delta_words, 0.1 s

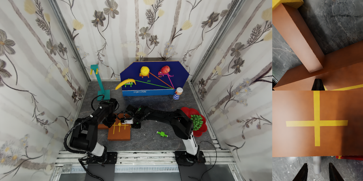R -3 863 337, -19 98 1, 0 -1 100, 34. L -186 849 335, -7 99 -10, 49 12 86, 0. Camera 912, 1 78 63, 100 -1 0

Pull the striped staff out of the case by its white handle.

R down 24 near 1 tipnear 1 tipright 1 open 1 L left 3 down 29 near 3 tipnear 2 tipleft 1
